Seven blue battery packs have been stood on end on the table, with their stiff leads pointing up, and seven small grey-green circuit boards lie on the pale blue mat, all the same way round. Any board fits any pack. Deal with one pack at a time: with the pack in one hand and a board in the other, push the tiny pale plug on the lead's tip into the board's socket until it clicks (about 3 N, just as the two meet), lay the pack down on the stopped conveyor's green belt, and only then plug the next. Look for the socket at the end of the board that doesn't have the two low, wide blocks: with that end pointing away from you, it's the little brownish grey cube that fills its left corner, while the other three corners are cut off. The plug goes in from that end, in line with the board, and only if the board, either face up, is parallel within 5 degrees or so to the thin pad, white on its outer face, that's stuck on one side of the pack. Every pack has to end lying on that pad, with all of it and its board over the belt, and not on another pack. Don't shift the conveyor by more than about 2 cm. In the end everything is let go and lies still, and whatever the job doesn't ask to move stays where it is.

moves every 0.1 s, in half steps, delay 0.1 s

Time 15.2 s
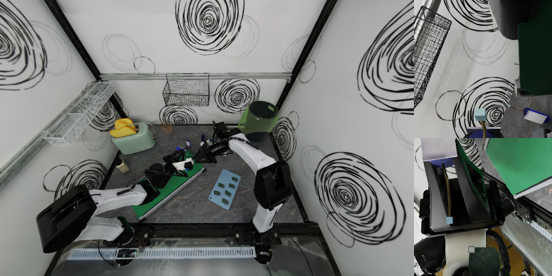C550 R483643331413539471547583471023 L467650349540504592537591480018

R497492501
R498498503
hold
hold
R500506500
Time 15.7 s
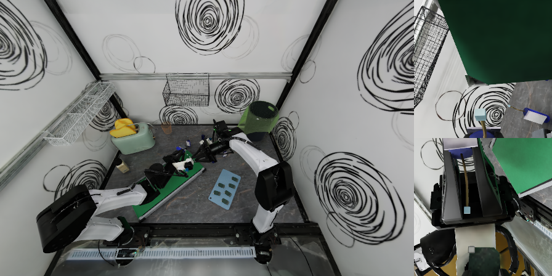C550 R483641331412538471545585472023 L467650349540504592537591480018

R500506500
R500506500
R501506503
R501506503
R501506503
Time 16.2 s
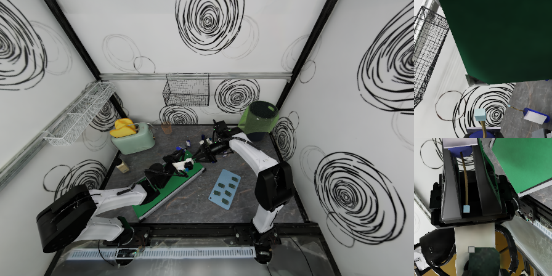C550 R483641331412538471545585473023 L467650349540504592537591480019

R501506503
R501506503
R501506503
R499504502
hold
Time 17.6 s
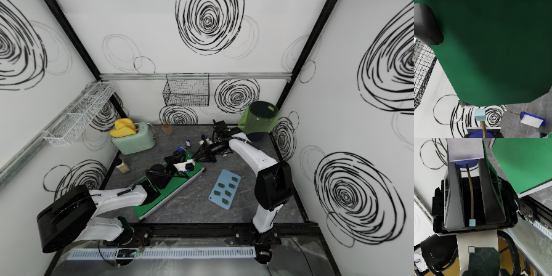C550 R483641331412538471545585472023 L469650348542505591536591478019

R503510506 L505500496
R499514509 L506498494
R497516510 L506496494
R496520511 L508494491
R494522515 L511490488
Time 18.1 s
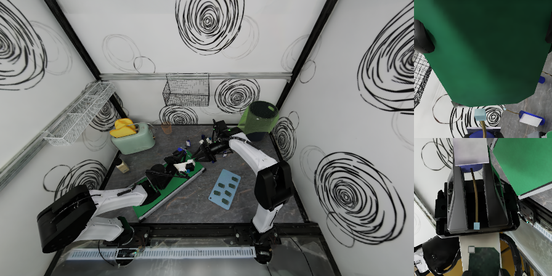C550 R482641332412537472545585473023 L469650348541505591536591478019

R495522516 L513486485
R494522518 L518480480503506499490
R495516513 L520476481504508498490
R494512510 L522476482504510498490
R497510510 L522476485505510496490
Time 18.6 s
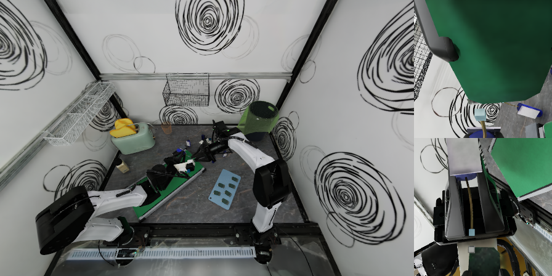C550 R482644333412537472545584471023 L468651347538508592535591477019

R497510510 L523476483505510496490
R495510509 L522476485507510495490
R497510510 L522474485507512495490
R497510510 L522476485507512495490
R497510510 L522476485507512495490
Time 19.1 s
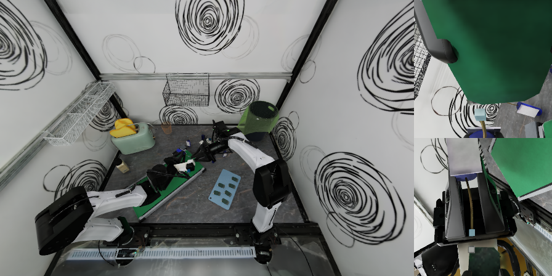C550 R482643333412537471545584470023 L468651347537509592535591477019

R497512510 L521478487506512497490
R497512510 L521480487506512497490
R497512510 L521480487505512496490
R498514511 L521482487505512496490
R498514511505502496490 L523482488505512496490
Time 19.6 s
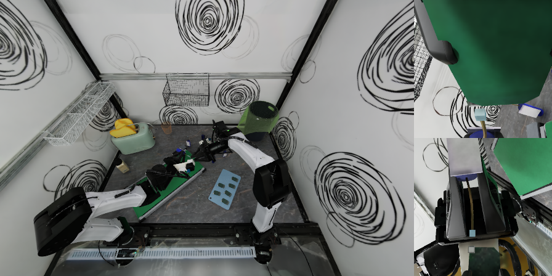C550 R482643333411536471544585470023 L468650347537508592536591478018

R498516511505502496490 L522484490505510496490
R498516511505502496490 L522484490505510496490
R498516511506502497490 L522484490505512496490
R498516511506500497490 L522484490505512496490
R498516511506500497490 L522484490505512496490
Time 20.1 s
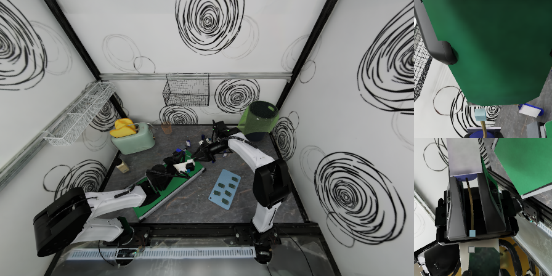C550 R482643333411535471543585469023 L468650347537508593536591478018

R498514511506502497490 L522482490505512496490
R498514511506502497490 L522482490505512496490
R498514511507502495490 L522482490505512496490
R498514511507500495490 L522482490506512494490
R498512511507500495490 L522480490506512494490
R497514512507500495490 L523480488506512494490
R497514512508500493490 L523480488506512494490
R497512512508500493490 L523478488506512494490
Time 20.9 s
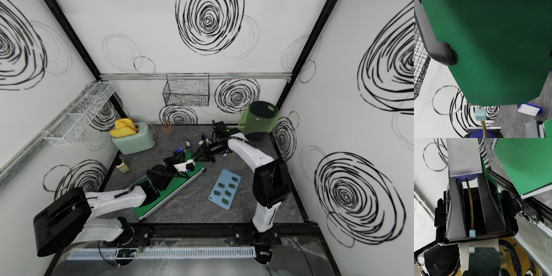C550 R482643333411535470543585469023 L467651347537509593535591477018

R497512512511500493490 L523476488507512495490
R497510512511498493490 L525476489507512495490
R497510512511498493490 L525476489507512495490
R497510512510500494490 L525476489506512494490
R498510511512500495490 L526478487506512494490
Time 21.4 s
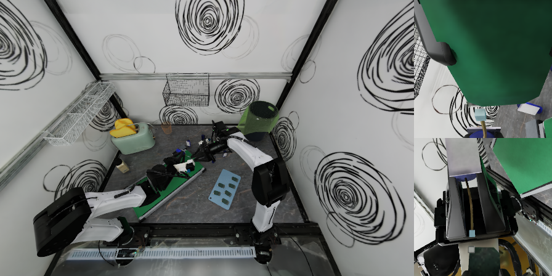C550 R482643333411535470544584469023 L467651347536509593535591477018

R498510511512500495490 L526476487507512495490
R498510511510500494490 L526476487507514495490
R498510511510500494490 L526476487506514494490
R498510511511500493490 L526476487506514494490
R498510511510500494490 L526478487506514494490
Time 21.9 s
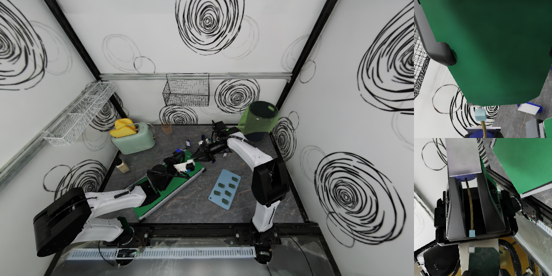C550 R482643333411535469544584469023 L467651347536509593535591477018

R497510512512500495490 L525476489507514492490
R497510512512500495490 L525476489508514493490
R497510512510500494490 L525476489508514493490
R497510512510500494490 L525478489507514492490
R497510512511500493490 L525476489507514492490
R497510512511500493490 L525476489508514493490
R497512512509502496490 L526476487508514493490
R496512514508504498490 L526474487507514492490
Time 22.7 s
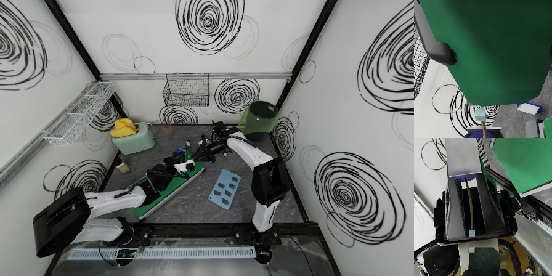C550 R482643333412535469544584469023 L467651347536509593535591477018

R496512514508504498490 L526474487507514492490
R496514514508504498490 L528474488507514492490
R497510512510504499490 L529472486509514492490
R499508513510504499490 L529470486509514492490
R500508512511504497490 L530468487509516492490
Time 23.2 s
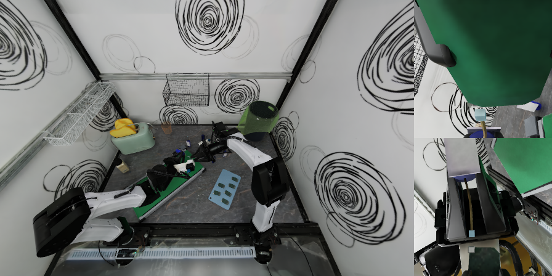C550 R481644333411534469543584467023 L467652347535510593534591477018

R500506512511504497490 L531470486509516492490
R500508512512504495490 L531470486509516492490
R500506512512504495490 L531470486509516492490
R500506512512502495490 L531468486509516492490
R501506510512502495490 L531468486509516492490
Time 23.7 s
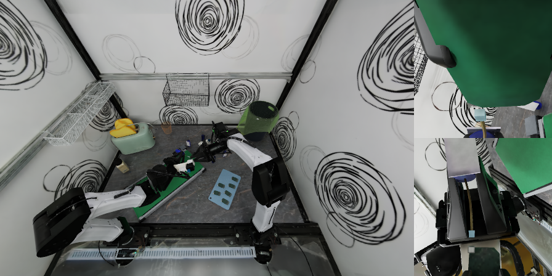C550 R481644333411533469542584466023 L467652347535510593534591477019

R501506510512502495490 L531468486509516492490
R501506510512502495490 L531470486509516492490
R501506510512502495490 L531468486509516492490
R501506510512502495490 L531468486509516492490
R501506510512502495490 L531468486509516492490
R501506510512502495490 L531470486509516492490
R501506510512502495490 L531468486509516492490
R500500500500500500490 L500500500500500500490
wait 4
R497506505 L505494496
R492510509504498498490 L508492493
R490514513 L509488492
R488518516505498496490 L513486489
R487516518507498495490 L519478488502506497490
R488516521510498494490 L526470487503508495490
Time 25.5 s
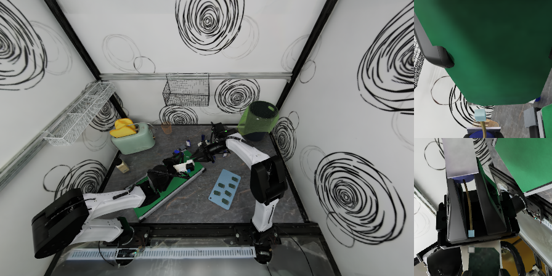C550 R480645334411531468542583464023 L465653347531513594532592477019

R489514519512498495490 L529468486506510494490
R492514518515498495490 L533468487507512492490
R494514515516498493490 L536468486508516491490
R494512515516498493490 L537468487506516490490
R495512516517498491490 L538468485506518490490
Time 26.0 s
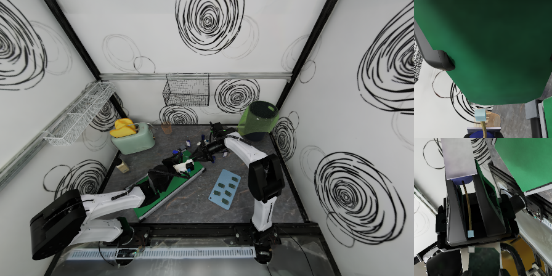C550 R479646334411531466543583465023 L463653347527514595532592477018

R495512516516498493490 L538468485506518490490
R494514515516498493490 L537470487506518490490
R494516515513500494490 L538472485506518490490
R495516516513500494490 L537472487506518490490
R495516516513500494490 L537472487508518491490
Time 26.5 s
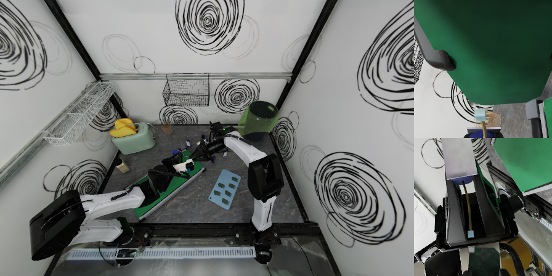C550 R479645334412533466544583466023 L464653347527514595532592477018

R495516516513500494490 L537472487508518491490
R495516516513500494490 L537472487508518491490
R494516515513500494490 L537472487508518491490
R494516515513500494490 L537472487508518491490
R495514516513500494490 L537472487508518491490
R495514516513500494490 L537470487508518491490
R493514517513500494490 L537470487508518491490
R493514517513500494490 L537470487508518491490
R500500500500500500490 L500500500500500500490
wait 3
R502502501501496503490
R503502502501492505490
R504500500501488510490
R507498500503484511490 L503496499
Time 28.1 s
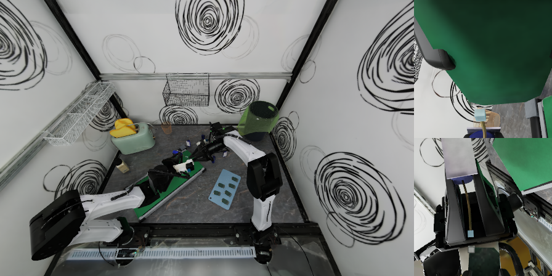C550 R479646334412532464544584467023 L463653347526515595531592477019

R508494498504484514490 L505494499
R509494496504484514490 L505494499
R508492493502488513490 L505494499
R508490493501494510490 L507492500
R507490492499498506490 L505492499
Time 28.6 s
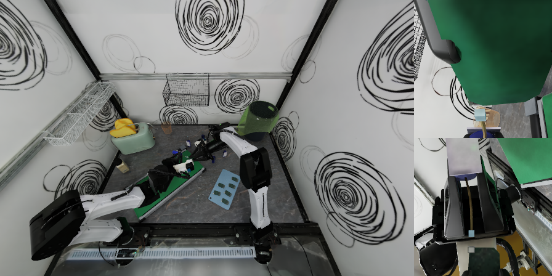C550 R479646335414528457542586472023 L463654347525516595531592477019

R505490496 L504492500
R504490498 L502494501
R504492498 L502494501
R501492498 L499494502
R501492498 L499496502
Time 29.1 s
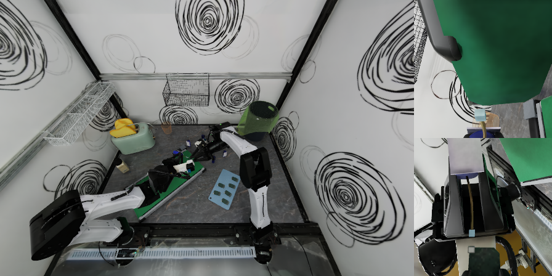C550 R480646334415527456541587474023 L464653346527515595531592476019

R500494500 L498496503
R500496500 L496498502
hold
L496500502
L496502502
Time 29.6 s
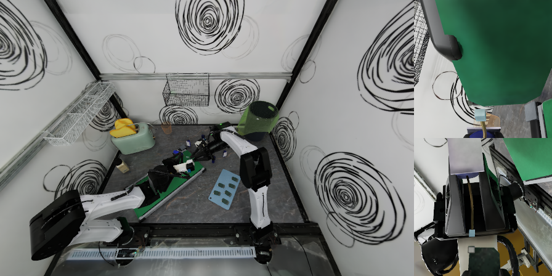C550 R480645334414526456540587472023 L464653346528514595532592477019

L496502502
L496502502
hold
R496504502503502499490 L503496499501502498490
R494508506505504496490 L508490498502504497490
R492512509506504494490 L514484496503506495490
R493516512509506492490 L520478493504510493490
R492518514511504493490 L524474491507512492490
R492522514514504492490 L529470489508514491490
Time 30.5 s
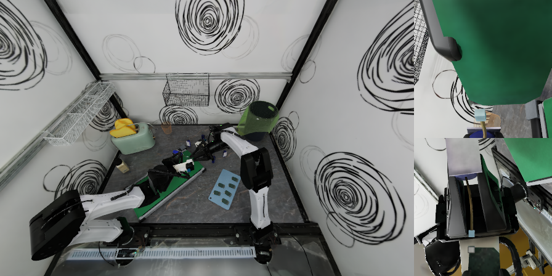C550 R480646334413525458540586469023 L464653347527514595532592477019

R492524514514504492490 L532466488509514489490
R494526515514504492490 L535464488509516489490
R494524515513504494490 L536464486509516489490
R495524513513502494490 L536464486509516489490
R496522511513502494490 L532470488508514491490
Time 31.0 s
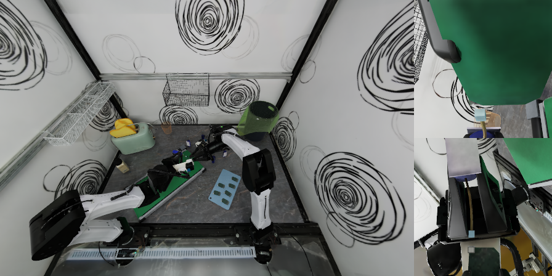C550 R479646335412524459539586467023 L463653347527514595532592477019

R496520511513500494490 L528474488508512491490
R497516510513500494490 L524478491505510491490
R498514508513500494490 L521482491504508493490
R498514508513500494490 L520484493504508493490
R498514508513500494490 L520484493504508493490
R498514508513500494490 L521484491504508493490
R498514508513500494490 L521484491503508495490
R498514508513500494490 L521484491503508495490
R498514508513500494490 L521484491504508493490
R498514508513500494490 L521484491504508493490
R498514508513500494490 L521484491503508495490
R498516508514500492490 L521484491503508495490
R498516508514500492490 L521484491503508495490
R498516508514500492490 L521484491503508495490
R498516508514500492490 L521484491503508495490
R498516508514500492490 L521484491503508495490
R498514508514500492490 L521484491503510495490
R498516508517498491490 L522482490504510493490
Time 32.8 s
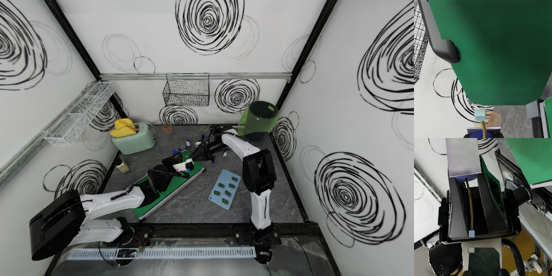C550 R479646335411523460538586466023 L463653347526514595532592477019

R497518510519496490490 L524480491504510493490
R497516510520494489490 L524480491504510493490
R497518510520494489490 L524480491504510493490
R497520510518494489490 L524484491504510493490
R497524510518494489490 L525488489503510495490
R497524510516496488490 L523488488503510495490
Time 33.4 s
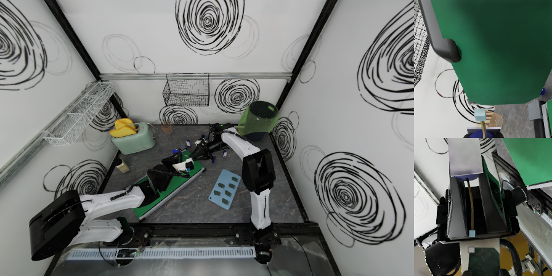C550 R479645335412526459540587471023 L463652347526513596533592478019

R497524510516496488490 L522488490503510495490
R497524510516496488490 L522488490503510495490
R497524510516494488490 L523488488503510495490
R497524510516494488490 L523488488503510495490
R497526510515494490490 L523490488502510497490
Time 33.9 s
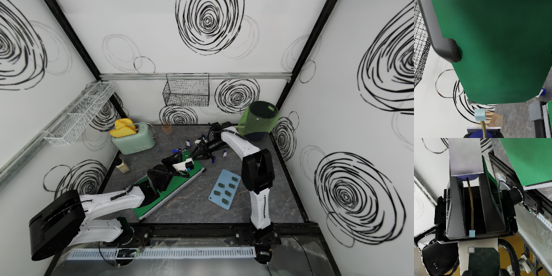C550 R479644335414529459542587473023 L463651347526513596533592479019

R497526510515496490490 L523490488502510497490
R497526510514496492490 L522490490502510497490
R497526510512496491490 L522490490502510497490
R495526509512496491490 L523490488502510497490
R497526510512498491490 L523490488502510497490
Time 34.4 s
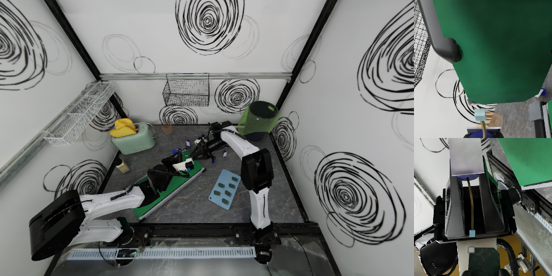C550 R479644335414530458542587475023 L463651347526513596533592479019

R497526510512498491490 L523490488502510497490
R497526510512498491490 L523490488502510497490
R497526510512498491490 L523490488502510497490
R497526510511498493490 L523490488502510497490
R495524509511498493490 L522490490502510497490
R495524509511498493490 L522490490502510497490
R495524509511498493490 L523490488503510495490
R497524510511498493490 L523490488503510495490
R492530514514498492490 L531480486504514493490
R490536517515498490490 L539472484506518490490
R487542523518496489490 L546462480510522487490
R484550528520496489490 L553454475512526484490
R482554531521496487490 L560444472513530482490
R482560536524496486490 L568436470515534478490
R482558536526496487490 L568436470515534478490
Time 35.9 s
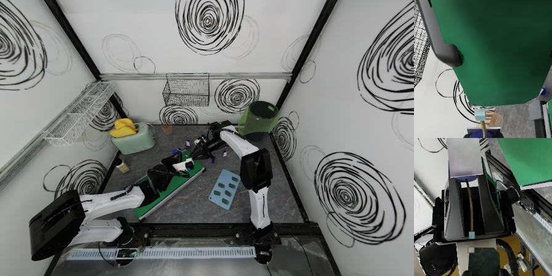C550 R479645335415530458543586475023 L463651347526513596533592479019

R483558534526496487490 L569436468516534479490
R487550527522498490490 L560450472512530484490
R491542520518498492490 L552458477511526485490
R494538518517498494490 L546466480509522489490
R495538516517498494490 L544468479509522489490
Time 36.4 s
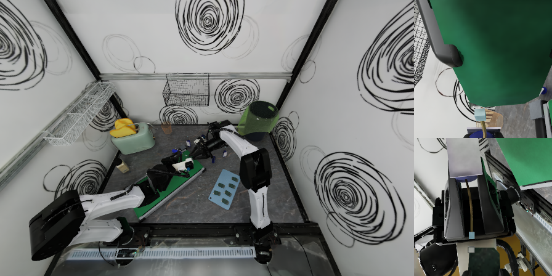C550 R479644336415531457544586474023 L463651347526513596533592479019

R496536514516498493490 L540474482506518490490
R498532511515498495490 L537478484505516491490
R499528509515500495490 L531482486504516493490
R500526507513500494490 L529486486503514495490
R501520505512500495490 L525490489502512497490
R503516502510500494490 L522492490502510497490
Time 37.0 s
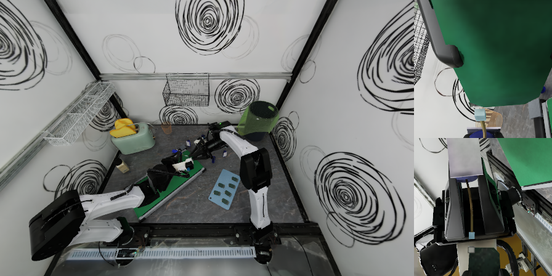C550 R479645336414529458542587474023 L463652347526514596533592478019

R503516502510500494490 L522492490502510497490
R503514502511500493490 L522492490502510497490
R502514504511500493490 L519492490502510497490
R502514504511500493490 L519492490502510497490
R502514504511498493490 L519492490502510497490
